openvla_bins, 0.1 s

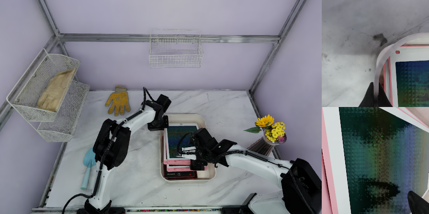R 144 225 868, -31 27 91, 3 -95 30, 91. L -4 112 978, 12 43 90, 99 -9 -8, 4. Camera 895, 1 -63 -77

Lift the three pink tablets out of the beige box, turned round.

127 126 128 131 127 130 244 128 128 128 128 128 128 0
